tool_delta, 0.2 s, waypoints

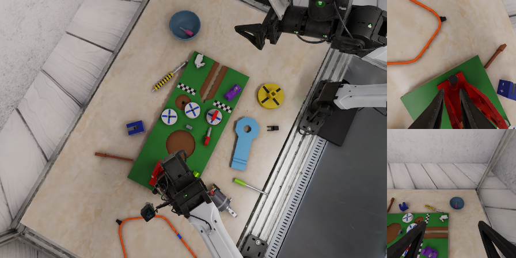R 137 529 357, -80 42 42, 46 0 89, 93. L -98 762 -91, -53 84 -11, -56 -25 79, 27. Camera 845, 0 99 13, 100 0 0

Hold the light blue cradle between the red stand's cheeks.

R500500500500500500500 L504499458500498510501
